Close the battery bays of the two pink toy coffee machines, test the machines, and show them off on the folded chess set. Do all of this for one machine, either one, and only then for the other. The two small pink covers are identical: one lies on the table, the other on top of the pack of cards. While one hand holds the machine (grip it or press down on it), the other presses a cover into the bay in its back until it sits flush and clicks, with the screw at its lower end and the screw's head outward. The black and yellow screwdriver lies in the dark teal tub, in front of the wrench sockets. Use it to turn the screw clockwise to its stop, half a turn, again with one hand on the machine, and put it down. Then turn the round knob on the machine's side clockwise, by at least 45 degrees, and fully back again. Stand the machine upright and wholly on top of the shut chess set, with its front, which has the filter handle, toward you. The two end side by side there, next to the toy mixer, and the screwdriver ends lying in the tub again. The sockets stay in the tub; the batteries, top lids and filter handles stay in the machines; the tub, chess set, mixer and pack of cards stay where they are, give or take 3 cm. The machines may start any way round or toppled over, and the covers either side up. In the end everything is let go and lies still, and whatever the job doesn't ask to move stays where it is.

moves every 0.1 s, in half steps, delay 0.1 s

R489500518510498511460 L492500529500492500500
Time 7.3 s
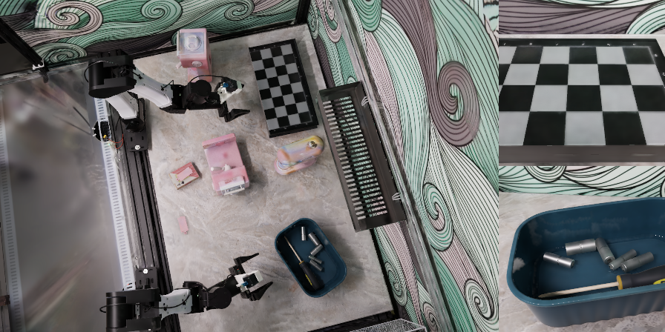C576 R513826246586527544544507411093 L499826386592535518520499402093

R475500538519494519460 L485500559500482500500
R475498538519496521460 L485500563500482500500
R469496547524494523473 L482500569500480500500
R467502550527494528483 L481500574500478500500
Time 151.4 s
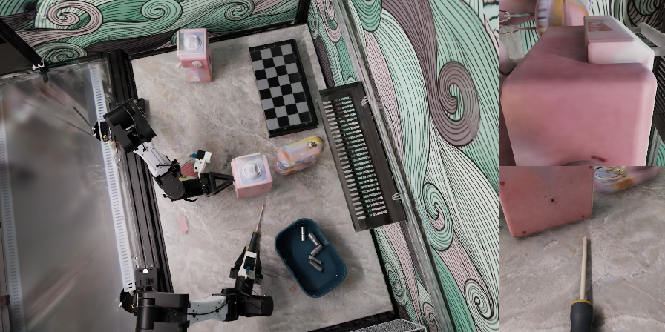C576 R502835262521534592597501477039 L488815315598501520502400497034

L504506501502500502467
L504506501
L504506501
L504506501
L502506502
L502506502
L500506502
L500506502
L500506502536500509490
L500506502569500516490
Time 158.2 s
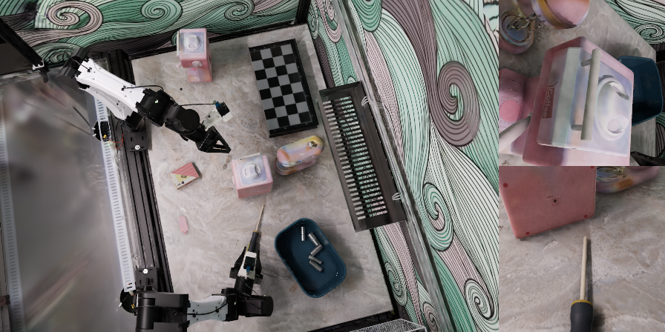C576 R502835262521534592597501477039 L485798334577555469526427437028

L517474495503524493500
L517470493503520493500
L519468495503518491500
L520468497503516491500
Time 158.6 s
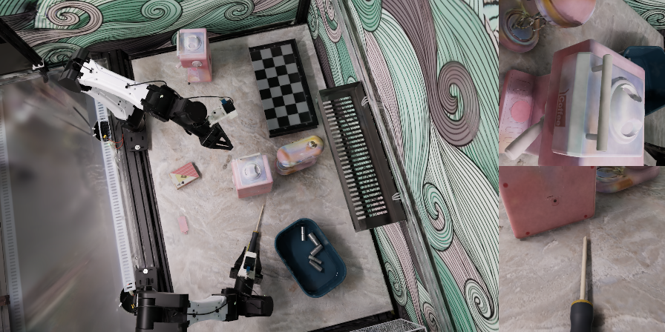C576 R502835262521534592597501477039 L487799337573558464523430432028

L518470497503514491500
L515468494500512490500
L513468490498510490500
L513468490498508490500
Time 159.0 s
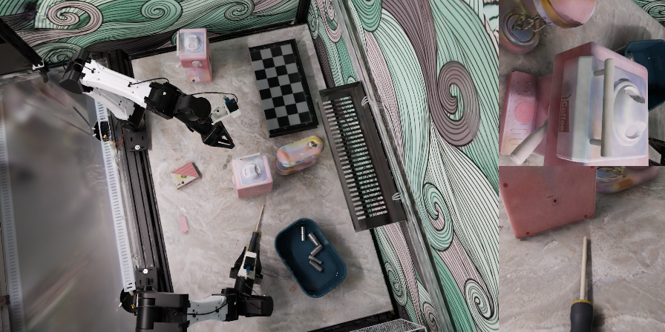C576 R502835262521534592597501477039 L487799338571559462521431431028

L513468490498506490500
L513466490498504490500
L511470492498502490500
L507480495499502492500
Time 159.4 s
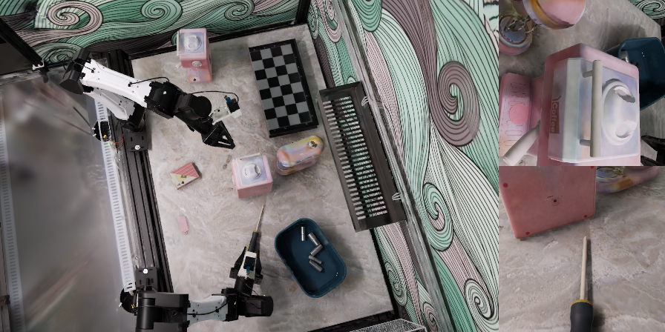C576 R502835262521534592597501477039 L488797337572558461518430430028

L503490495
L504494497
L504496497
hold
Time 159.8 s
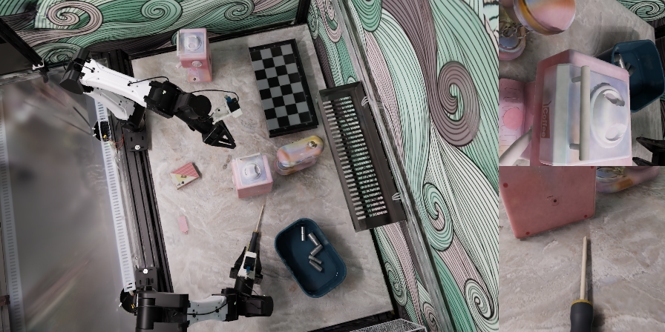C576 R502835262521534592597501477039 L489795336573556460516430430028

hold
hold
hold
hold
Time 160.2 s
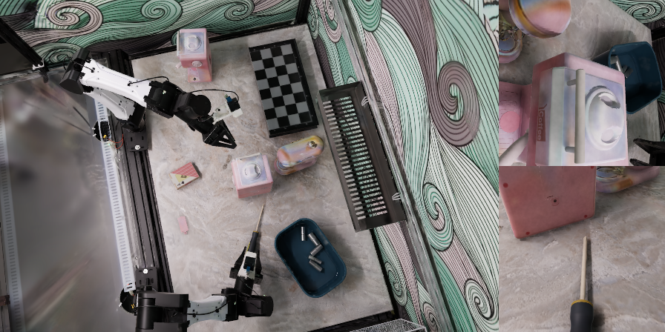C576 R502835262521534592597501477039 L489795336573555460515430431028

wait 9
L517516491
L532530483498500498500
L532528485
L532524483
L530512481497498492500
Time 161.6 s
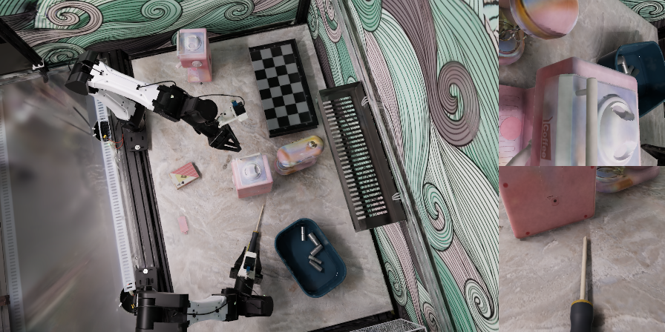C576 R502835262521534592597501477039 L494800335572556460516430430028

L531512481495498493500
L524512486495498495500
L521510491
L517506493
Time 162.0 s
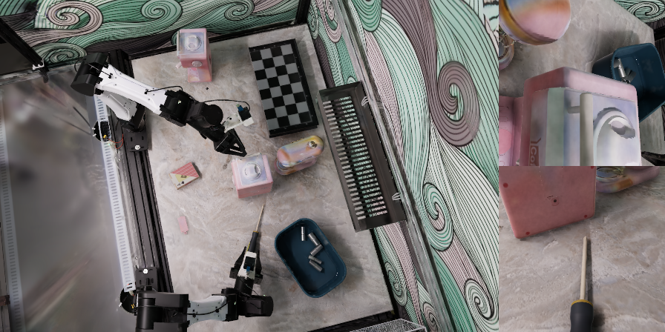C576 R502835262521534592597501477039 L498802332573554459514429431028

L517508491
L517510491
L517508491
L517506493
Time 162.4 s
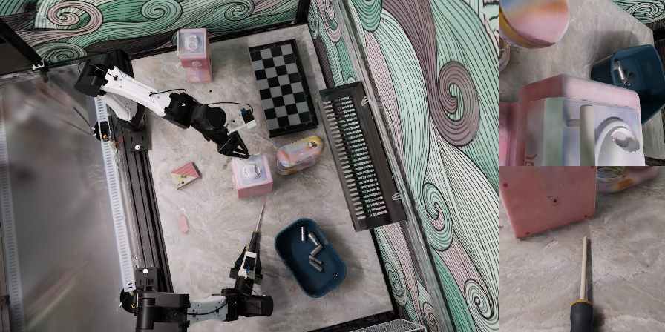C576 R502835262521534592597501477039 L500805330573554458514429431028

L514498496
L510494498
L508490499
L508490499
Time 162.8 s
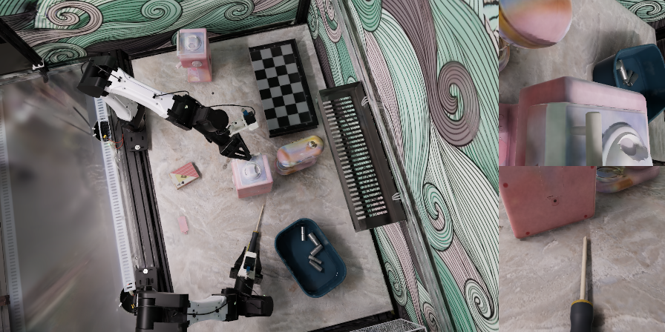C576 R502835262521534592597501477039 L501806330573554458513428431028

L506492499
L506492501
L506492501
L504492501
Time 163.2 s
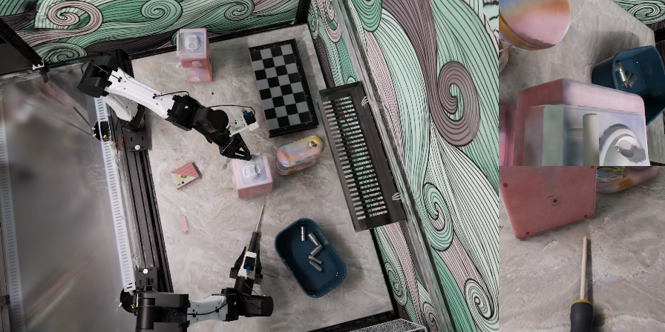C576 R502835262521534592597501477039 L501806330574554459514428432028

L504492499
L504492499
L502494500
hold
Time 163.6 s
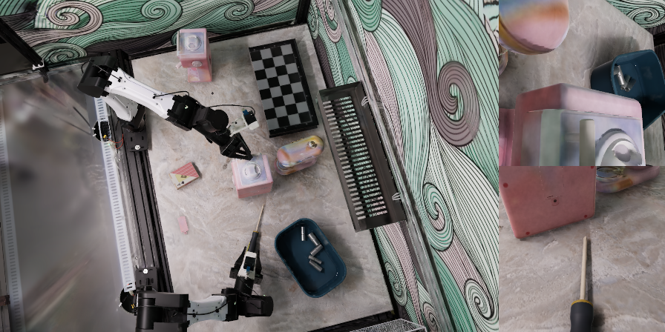C576 R502835262521534592597501477039 L502804330574553459514428432028

hold
hold
L500502500500500500482
L500500500500500500482
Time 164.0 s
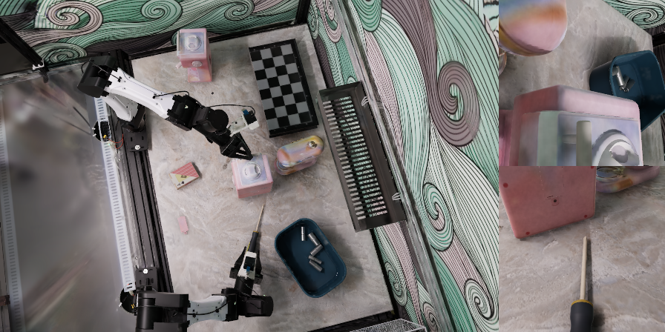C576 R502835262521534592597501477039 L502804330574553459514428432020

L500502500500500500491
hold
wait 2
L502508498
L505514495
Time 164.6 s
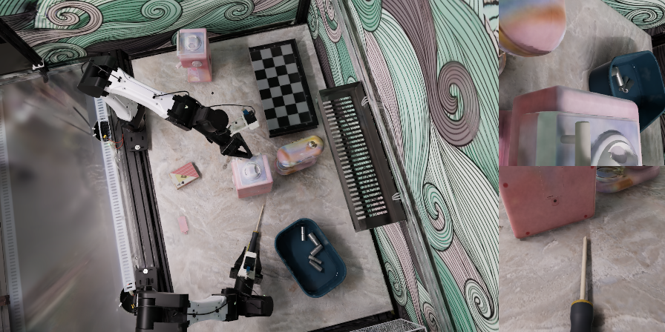C576 R502835262521534592597501477039 L502804330575553459514428432011

L505514495
L502510498
L500504500500500502490
L498504500500500502490
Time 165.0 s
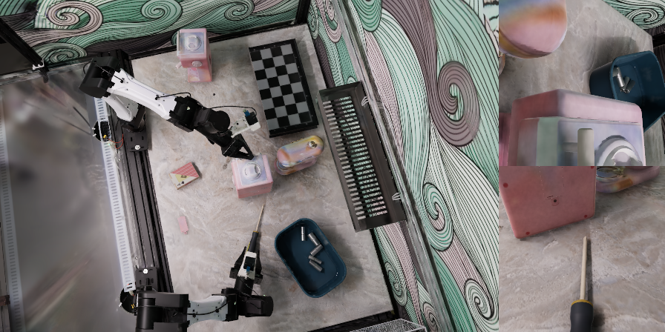C576 R502835262521534592597501477039 L503805329575552459513428432007

L498506500502500502494
L498506500502500502494
L498506500502500502494
L498506500
L498506500
L496474501
L496444503
L496416503
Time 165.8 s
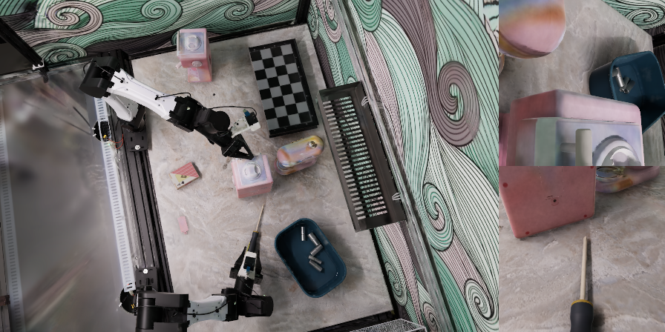C576 R502835262521534592597501477039 L502805329574555460515429431007

L496390503
L500368500495502491494
L503348495492502485494
L505370495489504481494
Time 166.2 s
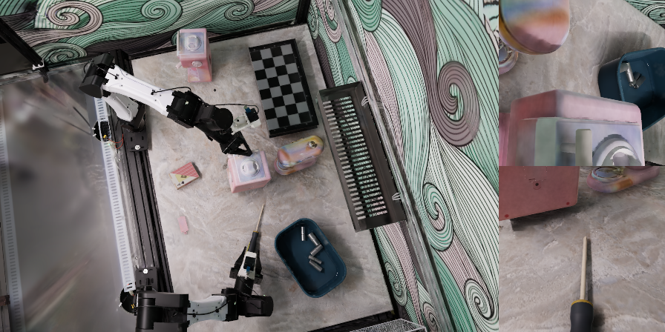C576 R502835262521534592597501477039 L501796331570562463521433429007

L505400495489504481494
L501434496489504483494
L499442494491504483494
L505434491489504479494
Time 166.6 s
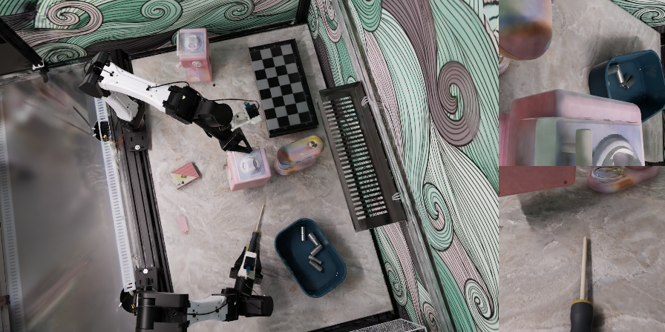C576 R502835262521534592597501477039 L501792331569563464522434428007

L509428491488504477494
L509430491488504477494
L509432491488504477494
L511440490489502479494
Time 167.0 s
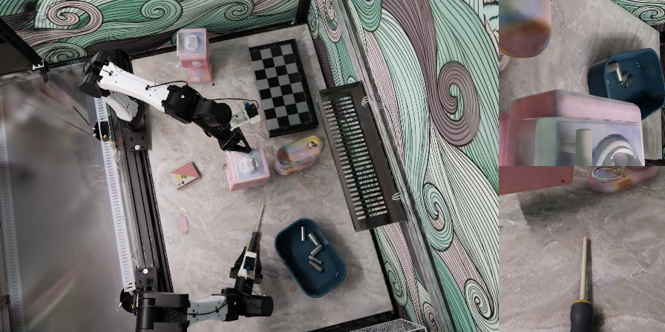C576 R502835262521534592597501477039 L501789330571560462519432429007

L511458492492502485494
L508482497497500492494
L504500499
L500510502
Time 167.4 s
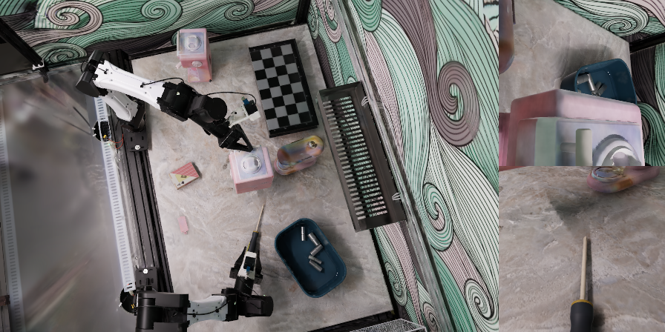C576 R502835262521534592597501477039 L502782329575552459513428432007

L500510502
L500510502
L500510502
L500510502
L500510502
L500510502
L500510502
L500510502
L500510502
L500510502
L500510502
L500508500
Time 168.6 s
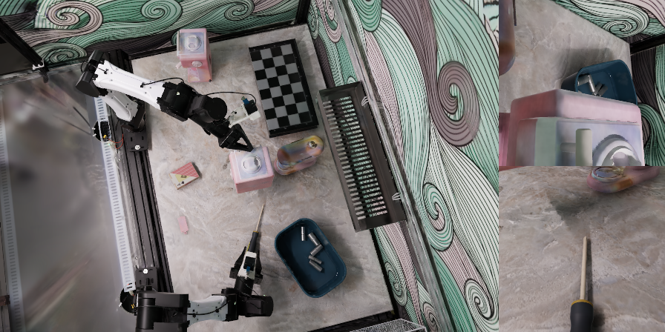C576 R502835262521534592597501477039 L502783329575553459513428432007

L500508500
L500506500
L500506500
hold
hold
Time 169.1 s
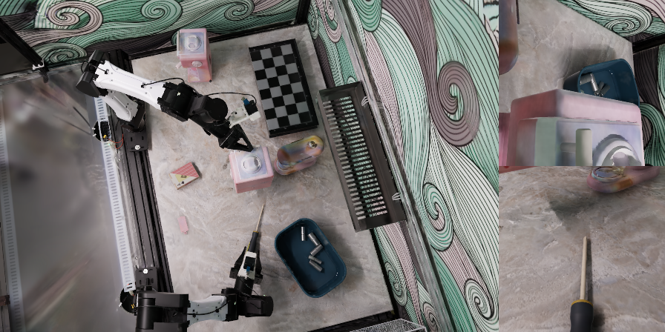C576 R502835262521534592597501477039 L502783329574553460514429431007

hold
L478486517501486504494
L457470537503470506494
L439452554505456507494
L427430564505450505494
L433418575502444502494
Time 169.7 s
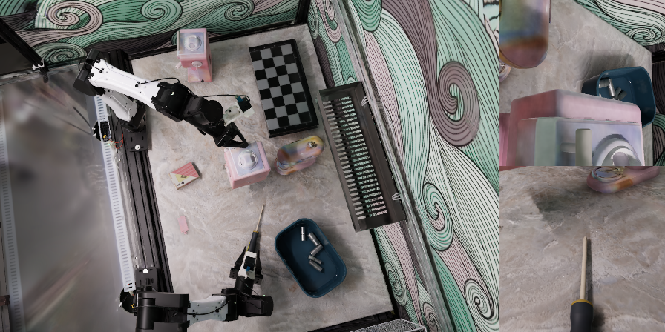C576 R502835262521534592597501477039 L497783333575559471526432431007

L442422586502440502494
L454440598503438506494
L461454605503438510494
L471466612502440510494
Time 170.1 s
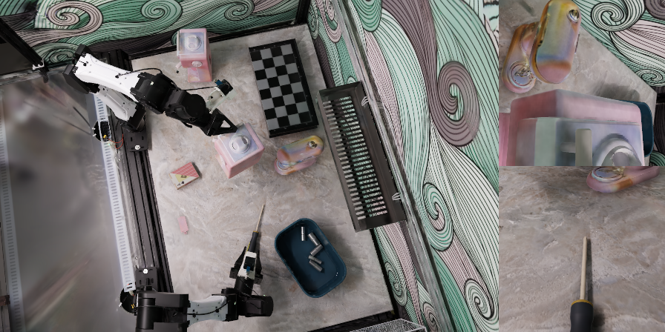C576 R502835262521534592597501477039 L491772343580560490543433439007

L477470617502440510494
L486484593503452508494
L491488588503454510494
L493490588502456510494
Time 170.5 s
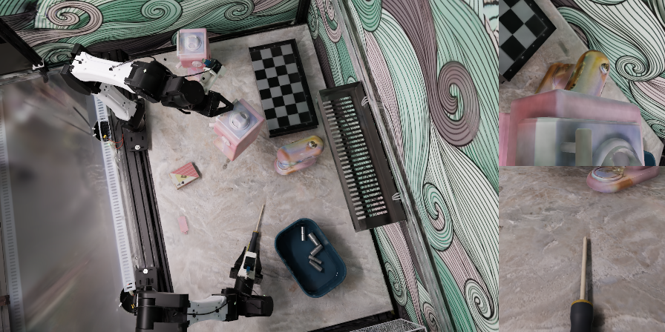C576 R502835262521534592597501477039 L489767358577563510559434453007

L494490578501462508494
L493486588505458505494
L492484592505456505494
L494486582505460505494
